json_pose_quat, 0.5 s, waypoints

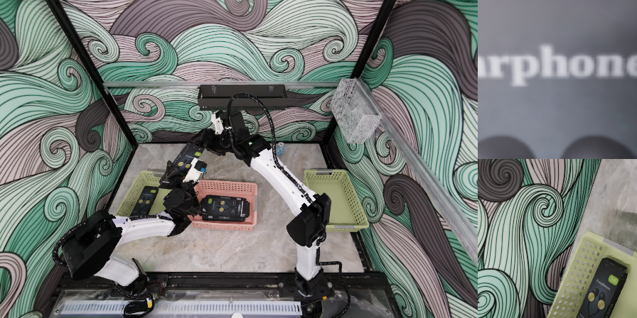R 386 79 368, 41 82 -40, 31 -54 -78, 58. L 347 170 284, 90 41 13, 36 -56 -75, 70. Camera -133 -66 883, 65 1 -76, 0 -100 -1
{"right": {"position": [0.386, 0.079, 0.368], "rotation": [0.477, -0.837, -0.032, -0.265], "gripper": 0.058}, "left": {"position": [0.347, 0.170, 0.284], "rotation": [0.449, -0.646, 0.139, -0.601], "gripper": 0.070}}

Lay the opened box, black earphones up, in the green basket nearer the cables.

{"right": {"position": [0.387, 0.070, 0.373], "rotation": [0.469, -0.840, -0.038, -0.270], "gripper": 0.084}, "left": {"position": [0.349, 0.176, 0.277], "rotation": [0.450, -0.645, 0.147, -0.600], "gripper": 0.066}}
